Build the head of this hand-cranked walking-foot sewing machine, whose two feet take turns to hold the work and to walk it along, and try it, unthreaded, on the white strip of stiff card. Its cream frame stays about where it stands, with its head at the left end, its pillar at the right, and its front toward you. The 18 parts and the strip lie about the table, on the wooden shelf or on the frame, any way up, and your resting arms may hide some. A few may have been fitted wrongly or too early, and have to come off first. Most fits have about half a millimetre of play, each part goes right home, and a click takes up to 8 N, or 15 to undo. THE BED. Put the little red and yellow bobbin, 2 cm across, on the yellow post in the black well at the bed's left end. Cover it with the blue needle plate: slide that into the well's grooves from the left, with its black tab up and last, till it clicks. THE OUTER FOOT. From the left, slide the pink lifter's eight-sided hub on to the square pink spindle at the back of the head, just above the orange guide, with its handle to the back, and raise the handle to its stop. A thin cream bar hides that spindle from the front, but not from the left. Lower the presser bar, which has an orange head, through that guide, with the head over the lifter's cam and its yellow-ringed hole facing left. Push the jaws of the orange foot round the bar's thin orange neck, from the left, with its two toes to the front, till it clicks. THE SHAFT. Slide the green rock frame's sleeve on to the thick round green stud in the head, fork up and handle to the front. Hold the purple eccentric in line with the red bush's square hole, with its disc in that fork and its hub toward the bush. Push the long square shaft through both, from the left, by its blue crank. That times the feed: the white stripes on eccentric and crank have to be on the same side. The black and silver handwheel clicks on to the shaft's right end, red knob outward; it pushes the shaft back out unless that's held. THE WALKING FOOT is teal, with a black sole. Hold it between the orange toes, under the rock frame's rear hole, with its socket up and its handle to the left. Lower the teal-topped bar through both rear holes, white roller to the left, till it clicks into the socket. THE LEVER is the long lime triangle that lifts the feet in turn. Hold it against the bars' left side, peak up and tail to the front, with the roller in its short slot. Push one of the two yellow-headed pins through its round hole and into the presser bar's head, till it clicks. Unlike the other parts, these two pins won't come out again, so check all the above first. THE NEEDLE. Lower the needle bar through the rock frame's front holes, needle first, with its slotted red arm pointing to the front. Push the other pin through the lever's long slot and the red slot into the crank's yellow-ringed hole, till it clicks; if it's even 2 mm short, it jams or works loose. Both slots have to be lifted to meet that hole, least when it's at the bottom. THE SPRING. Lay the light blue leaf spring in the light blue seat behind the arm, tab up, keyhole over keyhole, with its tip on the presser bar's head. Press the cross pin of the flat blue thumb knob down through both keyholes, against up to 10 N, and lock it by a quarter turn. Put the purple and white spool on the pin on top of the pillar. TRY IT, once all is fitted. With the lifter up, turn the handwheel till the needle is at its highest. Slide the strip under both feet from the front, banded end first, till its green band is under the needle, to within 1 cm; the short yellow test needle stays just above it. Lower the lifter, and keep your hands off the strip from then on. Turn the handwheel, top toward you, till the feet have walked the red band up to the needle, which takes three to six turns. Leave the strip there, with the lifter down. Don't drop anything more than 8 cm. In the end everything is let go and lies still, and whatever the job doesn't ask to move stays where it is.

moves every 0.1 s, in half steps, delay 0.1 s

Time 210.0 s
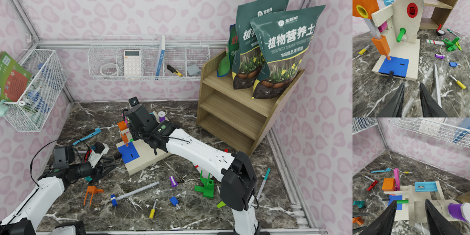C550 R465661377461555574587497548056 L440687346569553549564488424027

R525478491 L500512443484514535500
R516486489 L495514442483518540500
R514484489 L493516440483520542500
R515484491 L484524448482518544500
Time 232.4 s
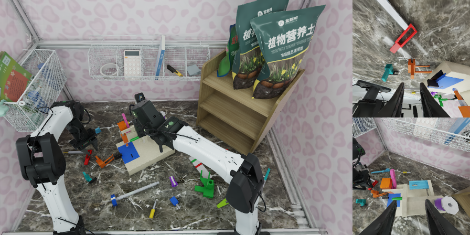C550 R469657376461556573588499548056 L407700368518596477567505574029

hold
L507518503504502501500
L513532506507504503500
L513532506507504503500
L513530504509504502500
L513528506509504502500
L514528499507502503500
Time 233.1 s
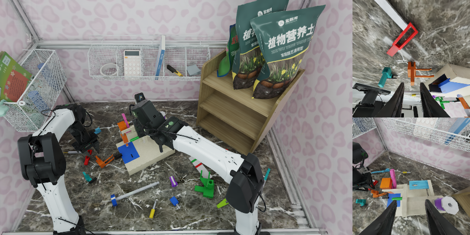C550 R469657376461556573588499548056 L407705367518596477567505574029

L513518504509502502500
L511512502507502503500
L510508500507502503500
L511508496
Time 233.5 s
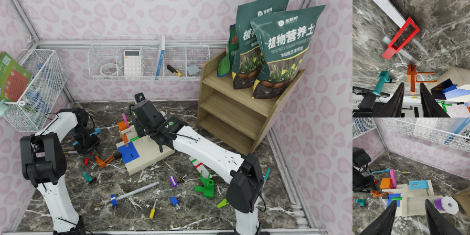C550 R469657376461556573588499548056 L408709366518595476568505573029

L511510494502502502500
L511508496
L508502501
L508500501
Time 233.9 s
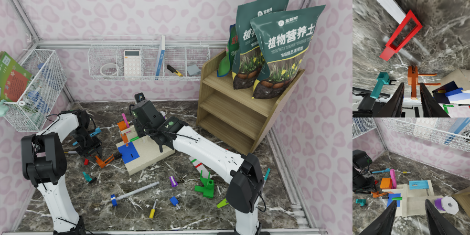C550 R469657376461556573588499548056 L409711365518595475568506573029

L508498501
L509496502
L508496501
L509496502
L507494503
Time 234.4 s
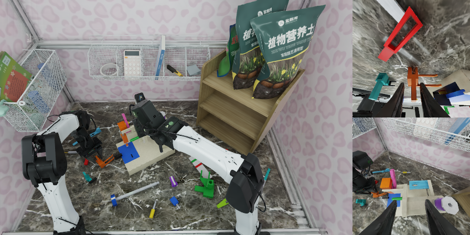C550 R469657376461556573588499548056 L409712364518595475569506572029

L503492504
L498492502
L498496500
hold
